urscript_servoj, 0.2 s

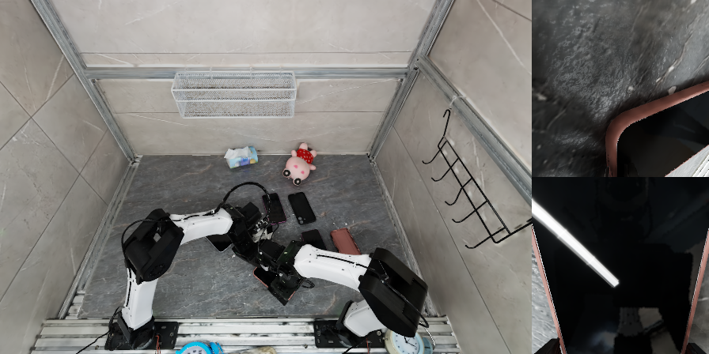R joints 54 84 43 -50 0 6, 127 -132 24, -1 -1 -100, 74 -68 0, 72. L joints -45 118 78 -46 32 -6, 211 -32 19, -35 -41 -84, -54 -65 54, 12. Camera -117 -57 888, 64 -1 -77, -1 -100 0
servoj([0.9466, 1.4739, 0.7584, -0.8772, 0.0006, 0.1061]) # right
rq_move(55) # right
servoj([-0.7892, 2.0664, 1.3692, -0.8105, 0.5659, -0.1036]) # left
rq_move(223) # left

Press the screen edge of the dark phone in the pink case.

servoj([0.9448, 1.5082, 0.7147, -0.8461, 0.0048, 0.1047]) # right
servoj([-0.7972, 2.0810, 1.3668, -0.7959, 0.5663, -0.1040]) # left
rq_move(224) # left
